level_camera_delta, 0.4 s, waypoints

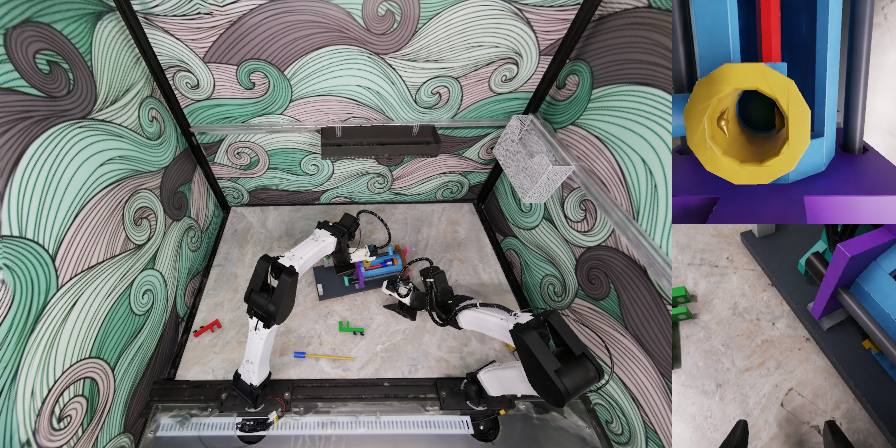R 153 842 372, -73 62 30, 32 -8 94, 42. L 26 832 478, 24 97 6, 21 1 -98, 32. Camera 905, -2 77 64, 100 2 0

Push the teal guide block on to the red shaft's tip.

R500500500500500500502 L507502503499501499468
